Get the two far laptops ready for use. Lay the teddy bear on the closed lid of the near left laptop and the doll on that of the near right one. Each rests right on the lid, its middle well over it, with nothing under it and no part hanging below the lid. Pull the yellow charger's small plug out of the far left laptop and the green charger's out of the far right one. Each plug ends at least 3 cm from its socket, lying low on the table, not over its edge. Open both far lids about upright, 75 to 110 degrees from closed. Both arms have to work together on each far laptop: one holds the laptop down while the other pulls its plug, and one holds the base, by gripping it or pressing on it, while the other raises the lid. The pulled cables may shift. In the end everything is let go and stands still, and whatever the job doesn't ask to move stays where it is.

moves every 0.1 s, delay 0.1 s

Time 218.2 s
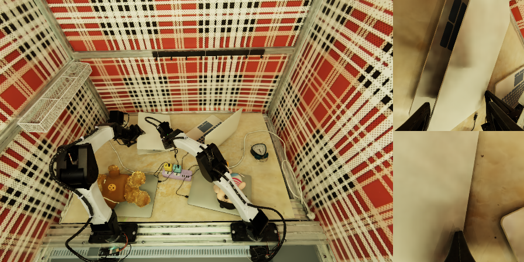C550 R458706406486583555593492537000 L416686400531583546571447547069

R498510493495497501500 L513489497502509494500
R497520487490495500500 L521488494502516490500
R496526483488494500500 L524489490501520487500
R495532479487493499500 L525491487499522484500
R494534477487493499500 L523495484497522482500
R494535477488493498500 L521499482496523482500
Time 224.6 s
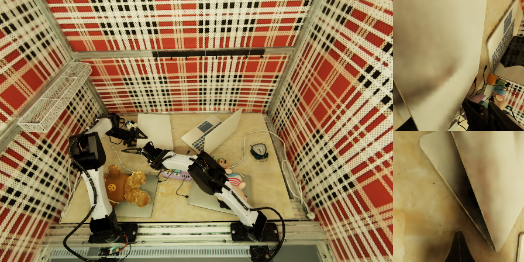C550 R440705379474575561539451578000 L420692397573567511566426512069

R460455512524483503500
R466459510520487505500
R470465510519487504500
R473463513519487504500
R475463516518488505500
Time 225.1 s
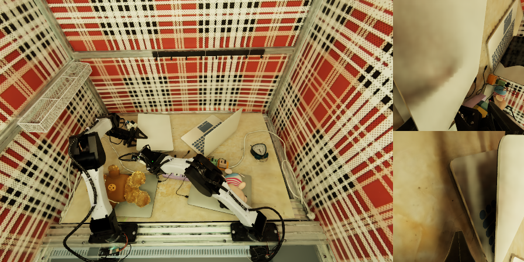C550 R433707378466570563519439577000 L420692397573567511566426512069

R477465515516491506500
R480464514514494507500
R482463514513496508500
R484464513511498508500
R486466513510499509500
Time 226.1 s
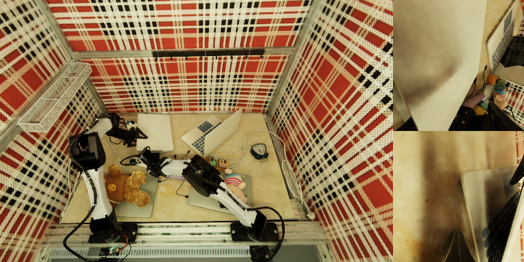C550 R428710379460565565507432573000 L420692397573567511566426512069

R491472509506502507500
R491473509505502506500
R491473509505502506500
R491473509505502506500
R493474508505501506500
R494475507504501506500
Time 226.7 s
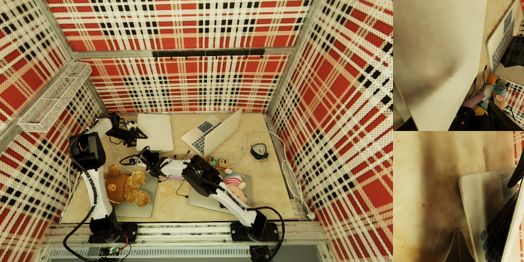C550 R427709380459564566508431572000 L420692397573567511566426512069

R495478506504501505500
R495479505504501505500
R496480505503501504500
R497483503503501503500
R497485502502500503500
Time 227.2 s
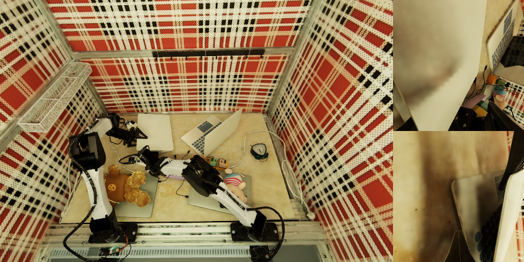C550 R427707381458561567510430570000 L420692397573567511566426512069

R499488501
R499490500
R500492500
R500497499
R501504499
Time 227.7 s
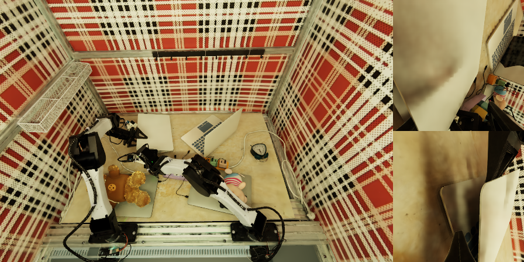C550 R425702382457558569513428569000 L420692397573567511566426512069

R502508498
R502508498
R502508498
R502507498
R502507498
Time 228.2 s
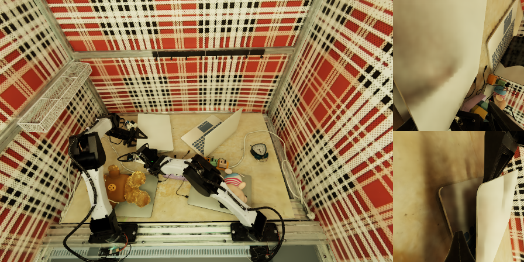C550 R426702382456558569513428569000 L420692397573567511566426512069

R501505499
R501504499
R500502500
R500502500
R499505502
R497507505
R495509507
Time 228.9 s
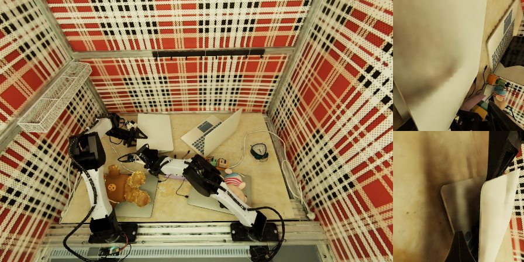C550 R426703382457558569513429569000 L420692397573567511566426512069

R493511510
R493516510
R494523509498500496500
R497526508497500495500
R498525509497500496500
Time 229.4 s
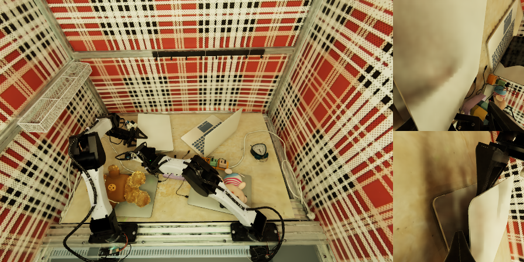C550 R422701384455556570514428567000 L420692397573567511566426512069

R501523508497500496500
R502522508498500497500
R502522506498501497500
R502522504498501497500
R502524503497500496500
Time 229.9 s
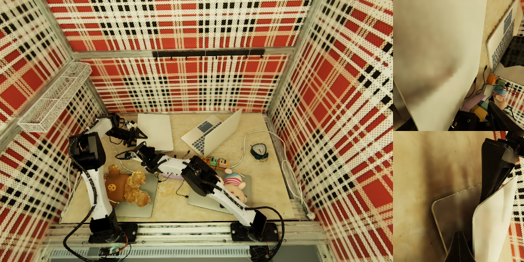C550 R421703386455557569514428568000 L420692397573567511566426512069

R504525501497500496500
R504525501497500496500
R505527501497500495500
R506529500496500495500
R507532499496500494500
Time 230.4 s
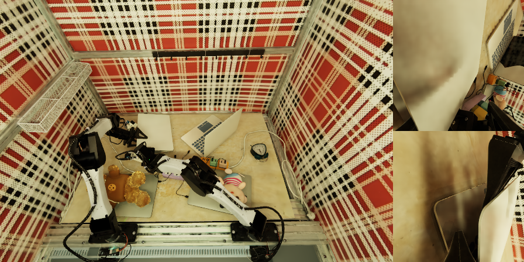C550 R421704386455558569513428569000 L420692397573567511566426512069

R506529500496500495500
R506526501497500495500
R505524501497500496500
R505523501497501496500
R505523501497501496500
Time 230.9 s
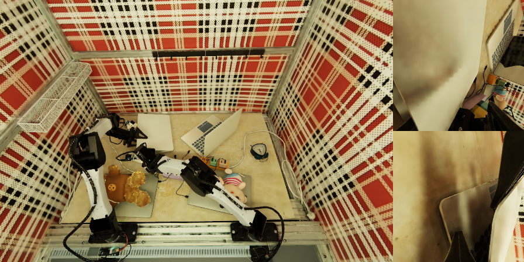C550 R421706385456559568511429569000 L420692397573567511566426512069

R505522501497501496500
R505519501498501497500
R506519500497501496500
R507519499497500496500
R507518499497500496500
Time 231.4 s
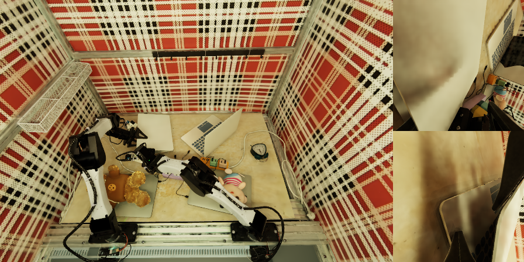C550 R420707386456559568512429569000 L420692397573567511566426512069

R507518498497500496500
R507518498497500496500
R507517498497500496500
R507517497497500496500
R507517497497500496500
R507517497497500496500
R507517497497500496500
R507517497497500496500
R507517497497500496500
R507517497497500496500
R507517497497500496500
R507516497497500496500
R509528494495499493500 L502496500
R510540492493499490500 L505492501501500498500
R512549489491498488500 L508485502503500497500
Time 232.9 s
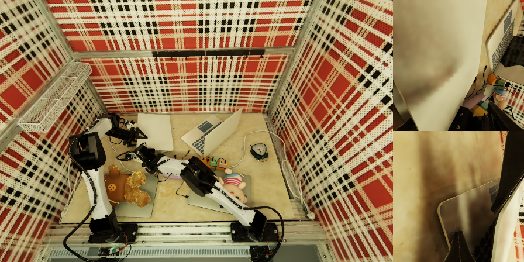C550 R420707386456558568512428569000 L420692397573567511566426512069

R515557485489498486500 L509478503504500496500
R517559481488497485500 L511472504505500495500
R518560480488497485500 L513468503504500495500
R519559479488497485500 L514468503503501496500
R519559479488497485500 L515470502503501497500
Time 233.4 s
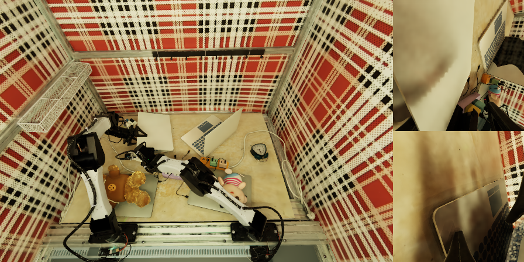C550 R419707388455557569513428568000 L422686398577563513562422510069

R519559479488497485500 L515473501
R518559478488497485500 L515475500
R518559478488497485500 L516476500
R517558478488497485500 L516477500
R517558478488496485500 L517477500500501499500
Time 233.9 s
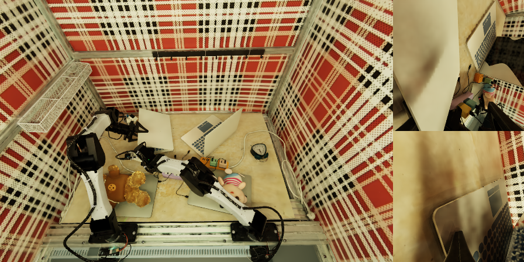C550 R419707388455557569513428568000 L425679399577562514561421508069

R517558477488496485500 L517477499
R517558477488496485500 L518477499499501498500
R516558477488496485500 L518478498499501497500
R516557477488496486500 L519478498499501496500
R516557476488496486500 L519478498499501496500
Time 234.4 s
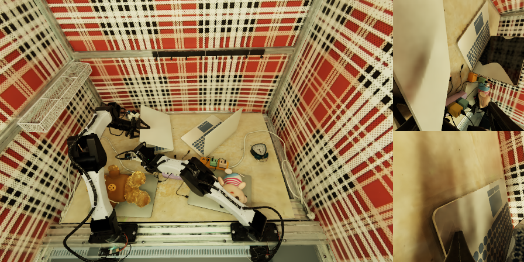C550 R419707388455557569513428568000 L429673400579560514560420507069

R515557476488496486500 L521477498499501495500
R515557476488496486500 L522477498499501495500
R514557476488496486500 L522478497499501494500
R514556475488495486500 L523478497499501494500
R514556475488495486500 L524479497499501494500
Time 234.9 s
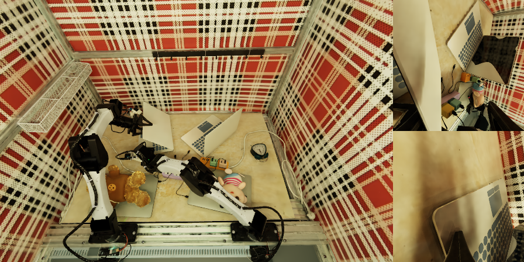C550 R419707388455557569513428568000 L433667400581557514557418506069

R513556475488495486500 L525479497499501495500
R513556475488495486500 L525479497499501495500
R512556474488495487500 L525481497498501495500
R512556474488495487500 L525482497498501495500
R512556474488495487500 L525483497498501495500
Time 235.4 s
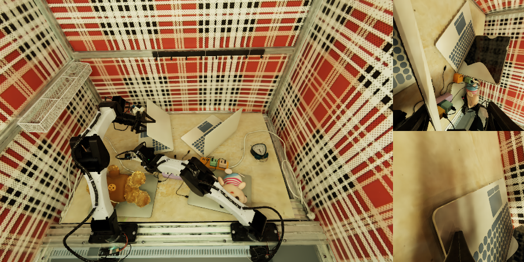C550 R419707388455557569513428568000 L439662401583553514553415504069

R513556475488495486500 L526484496498501495500
R513556475488495486500 L527484497498502495500
R513556474488495486500 L527485497498502496500
R512556474488495486500 L527486497497501496500
R512556474488495487500 L526489498497501496500
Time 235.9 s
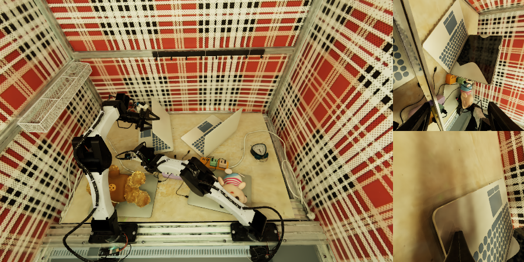C550 R419707388455557569513428568000 L446658402586550513550413503069

R512555475488495487500 L525491498497501496500
R513556475488495486500 L526493498497501496500
R513556475488495486500 L527494498497501496500
R512556474488495486500 L527495498497500497500
R512555474488495487500 L526497498497500497500
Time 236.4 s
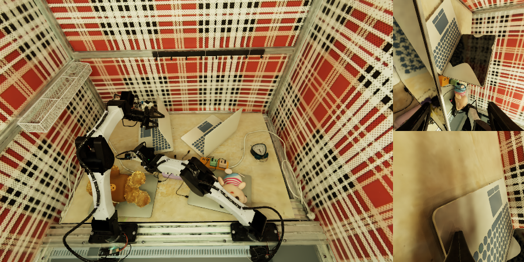C550 R419707388455557569513428568000 L454655403588545512545411503069

R512556475488495487500 L525499498497500497500
R513556475488495486500 L524502499497500498500
R513556474488495486500 L524504499497500498500
R513556474488495486500 L523505499496499499500
R512551476489495487500 L520507500496499499500
